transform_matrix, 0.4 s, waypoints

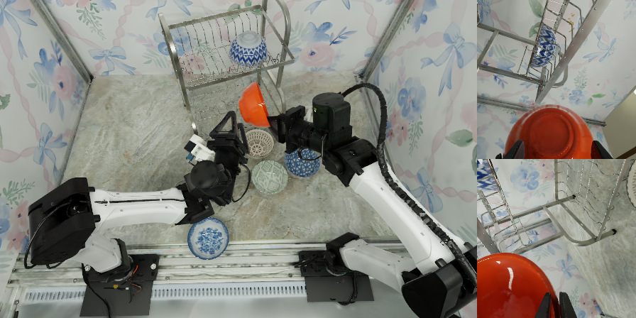R 308 -110 280, 64 63 -43, -45 -14 -88, 8. L 286 -22 309, 97 -20 13, -5 36 93, 53. Camera -105 -19 836, 48 -2 -88, -2 -100 1
right matrix: 0.617 -0.451 0.645 0.308 -0.762 -0.139 0.632 -0.110 -0.195 -0.881 -0.430 0.280; gripper: 0.008
left matrix: 0.234 -0.055 0.971 0.286 0.912 0.360 -0.200 -0.022 -0.338 0.932 0.134 0.309; gripper: 0.053

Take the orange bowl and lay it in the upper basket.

right matrix: 0.617 -0.451 0.645 0.308 -0.762 -0.139 0.632 -0.111 -0.195 -0.881 -0.430 0.280; gripper: 0.000
left matrix: 0.226 -0.046 0.973 0.309 0.928 0.313 -0.201 -0.032 -0.295 0.949 0.114 0.309; gripper: 0.054
